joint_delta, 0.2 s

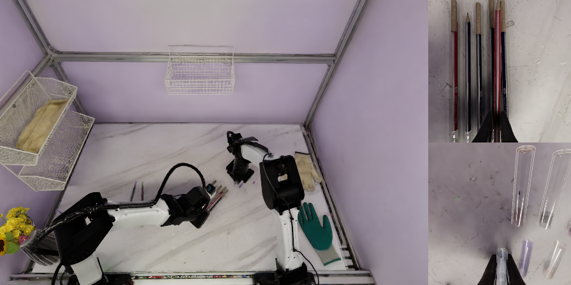R joints 16 127 93 -57 -1 57, 394 -178 13, -1 3 -100, -65 -76 -1, 10. L joints -57 103 58 -16 -7 -13, 241 -26 37, 35 -33 -88, -67 -74 1, 6. Camera -117 -57 906, 63 -2 -78, -1 -100 1

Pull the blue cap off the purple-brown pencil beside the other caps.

R500500500499500501490 L502498497503501504496
